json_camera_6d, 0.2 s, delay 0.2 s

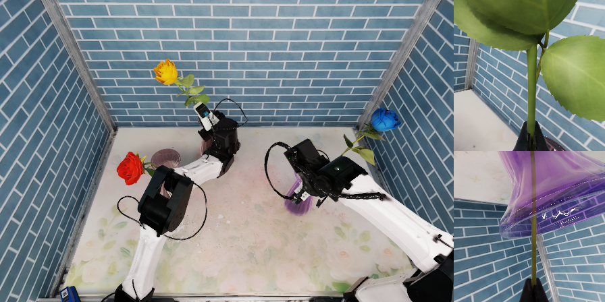R 294 51 769, 48 -14 87, -67 -70 26, 2. L -93 -133 916, -59 -66 46, 77 -64 8, 2. Camera 893, 0 -64 -77
{"right": {"position": [0.294, 0.051, 0.769], "rotation": [-0.569, 0.703, 0.426, -0.667, -0.698, 0.260], "gripper": 0.002}, "left": {"position": [-0.093, -0.133, 0.916], "rotation": [-0.241, -0.397, -0.886, 0.768, -0.636, 0.076], "gripper": 0.002}}

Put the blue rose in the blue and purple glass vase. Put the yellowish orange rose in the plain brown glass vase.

{"right": {"position": [0.295, 0.052, 0.769], "rotation": [-0.563, 0.710, 0.422, -0.670, -0.692, 0.270], "gripper": 0.000}, "left": {"position": [-0.093, -0.134, 0.915], "rotation": [-0.243, -0.393, -0.887, 0.766, -0.638, 0.073], "gripper": 0.000}}
